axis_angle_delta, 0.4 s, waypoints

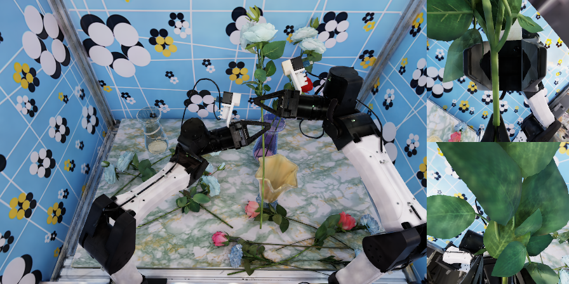R 365 -49 480, 23 97 -6, 71 -21 -68, 33. L 324 -66 431, 14 -95 27, -73 8 68, 2. Camera -114 67 888, 64 0 -77, 1 -100 0

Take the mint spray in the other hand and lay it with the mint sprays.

right position: -1.1 -5.6 0.4; rotation: -0.21 -0.70 -0.68 1.1; gripper: 3.4
left position: -0.1 0.4 -0.2; rotation: -0.02 0.63 0.78 1.2; gripper: 0.0
